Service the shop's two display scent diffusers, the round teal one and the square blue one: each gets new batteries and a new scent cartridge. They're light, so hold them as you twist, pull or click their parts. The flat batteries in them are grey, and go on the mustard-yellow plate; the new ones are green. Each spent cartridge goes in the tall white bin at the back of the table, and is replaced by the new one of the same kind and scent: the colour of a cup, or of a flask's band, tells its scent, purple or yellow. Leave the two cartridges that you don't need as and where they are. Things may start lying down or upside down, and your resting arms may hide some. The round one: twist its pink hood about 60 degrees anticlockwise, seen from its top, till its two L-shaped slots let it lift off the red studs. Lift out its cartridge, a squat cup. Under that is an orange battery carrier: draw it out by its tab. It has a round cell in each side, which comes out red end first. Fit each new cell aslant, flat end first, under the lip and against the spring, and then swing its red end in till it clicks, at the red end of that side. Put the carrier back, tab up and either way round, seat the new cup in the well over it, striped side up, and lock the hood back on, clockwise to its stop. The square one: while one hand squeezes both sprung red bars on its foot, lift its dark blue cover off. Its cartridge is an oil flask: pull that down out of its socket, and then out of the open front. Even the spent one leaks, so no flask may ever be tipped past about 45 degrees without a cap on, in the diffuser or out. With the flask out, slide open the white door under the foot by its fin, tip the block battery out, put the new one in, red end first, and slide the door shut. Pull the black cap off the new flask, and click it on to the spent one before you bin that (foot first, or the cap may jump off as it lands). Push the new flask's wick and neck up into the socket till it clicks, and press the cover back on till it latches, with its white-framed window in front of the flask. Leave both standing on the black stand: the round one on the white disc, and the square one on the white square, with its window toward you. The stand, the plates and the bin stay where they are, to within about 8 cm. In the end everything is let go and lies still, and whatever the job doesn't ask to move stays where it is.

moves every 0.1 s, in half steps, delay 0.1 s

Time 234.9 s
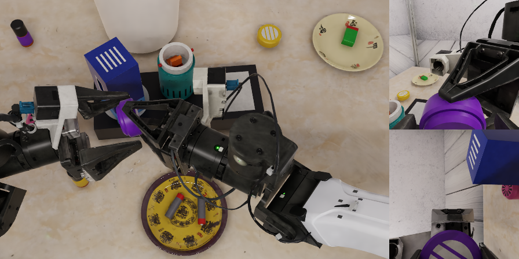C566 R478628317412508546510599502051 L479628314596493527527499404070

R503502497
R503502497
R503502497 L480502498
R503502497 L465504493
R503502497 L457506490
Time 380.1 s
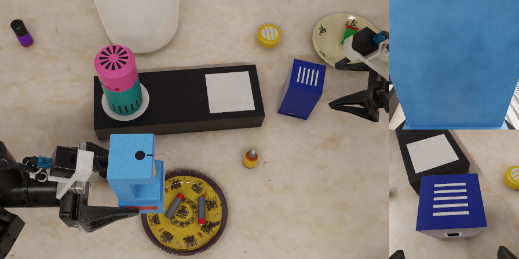C566 R564662349424562520528504596084 L480643294600505502502498400064

R496476505508498502500
R497482503506498500500
R497492503
hold
hold
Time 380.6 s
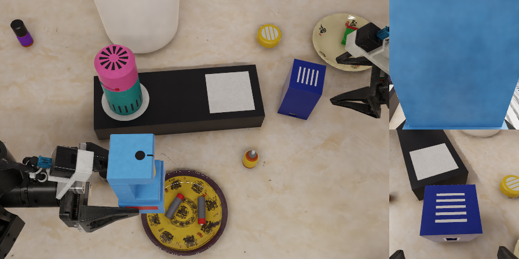C566 R563658349423560521527500596084 L480643294600505502502498400064

hold
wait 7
R491488476499502502494 L528502499501506498490
R478474453501500504494 L556502497501512498490
R469464435502500507500 L576502500499514497490
R462456429501500509494 L584494507501514496490
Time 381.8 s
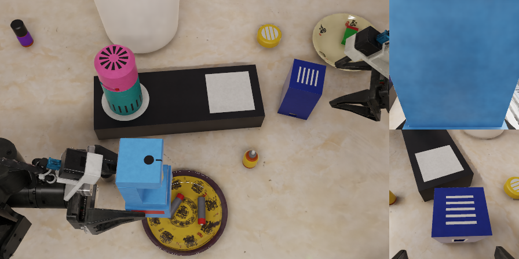C566 R562656345423560521527500596079 L484645293600505496496496400064

R460458428501502511494 L586486514506510494490
R460462428498502512500 L584488515504508495490
R460464428498502514494 L585492511504508495490
R460462428496502513494 L585494509502510494490
R460466428494502513500 L585496509501510496490
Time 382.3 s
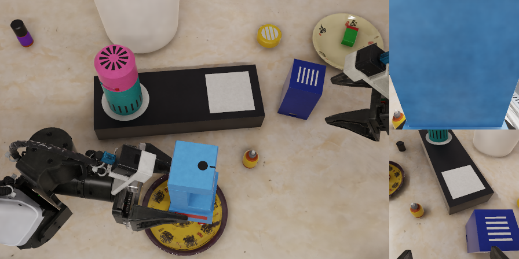C566 R555647333421557524526497596071 L498645292599504485486497401064

R460464424494500513493 L587496510501510496490
R460464424493500515493 L588494508501510496490
R462466424491502514500 L587500505499510497490
R460466424491502514494 L559504505496506499490
R460466422491502514494 L534508505
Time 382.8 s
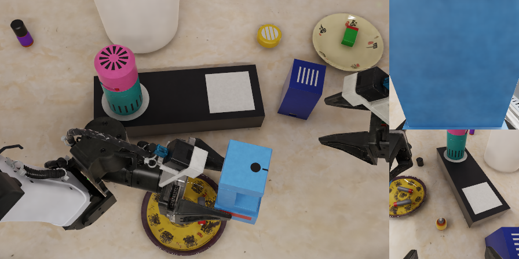C566 R547637318418552525526495596060 L516644292597502474474500403064

R462468424491502516500 L515506507
R464468425489502515500 L513504506
R463470427487502515500 L513502506
R466472432487502515500 L513502506
R474484451486502512500 L511502506
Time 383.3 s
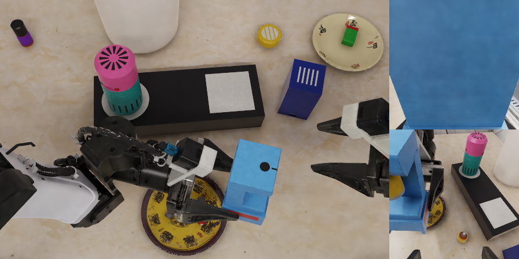C566 R540628303416547526525493596056 L517645293597502474474498403064

R479490462486502510500 L508500502
R483494469486502510500 L504498499
R483496469487502508500 L503498499
R485498474489504507500
R486496479491502508500
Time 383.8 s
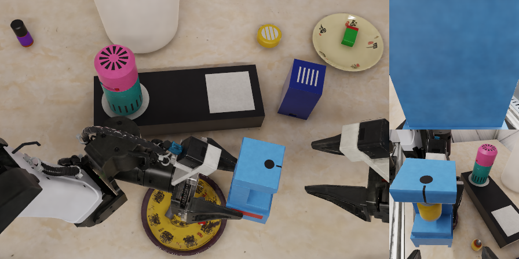C566 R536623295414544525526496597056 L519645293597502475475497403064

R490500484490502505500
R493500489492502506500
R492504491492502506500
R493500489494502504500
R492502491494502504500
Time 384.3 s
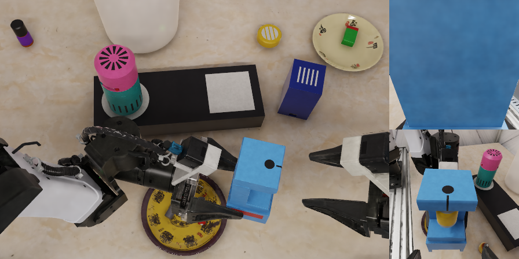C566 R534621291413542525526497597056 L519645293597502475475498403064

R494504498495502503500
R497508503
R499510508
R501510511
R501510511
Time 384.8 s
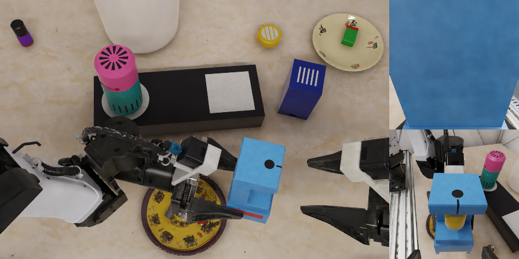C566 R533620289412542524526499597056 L519645293597501475475498403064

R501510511
R501510509
R500506506
R501504504
hold
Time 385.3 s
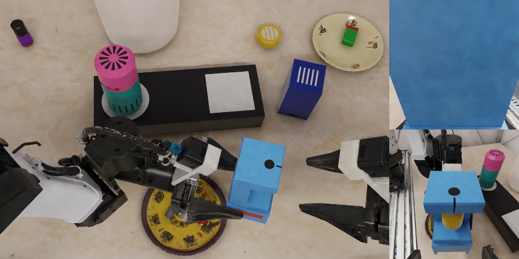C566 R533621290412541524527500596056 L519645293597501475475498403064

hold
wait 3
R484506505495500496500
R467512510490502491500
R471510512492504491500
R476508522498510493500
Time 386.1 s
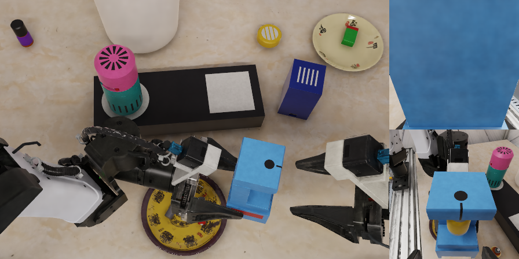C566 R529623289412544519522503597056 L519645293597501475475498403064

R481506527499514496500
R477508524501510496500
R484500522503508499500
R488498523504510499500
R487500521506508500500
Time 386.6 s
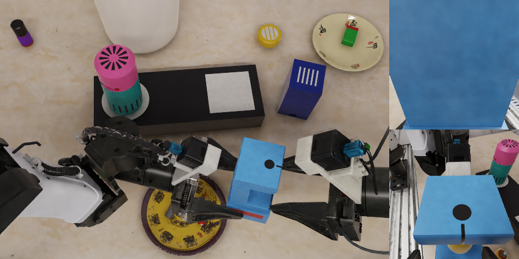C566 R525625290414547519525506597055 L519645293597501475475498403064

R484502516506506500500
R486502516506506500500
R486498518506506502500
R486498518506504502500
R491496516506504502500
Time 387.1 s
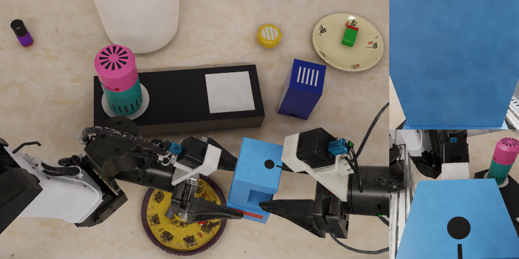C566 R522627292415548520526506596055 L519645293597501475475498403064

R496494513506504500500
R498492512508504501500
R499490510508504501500
R499490508506502500500
R500492506506502502500
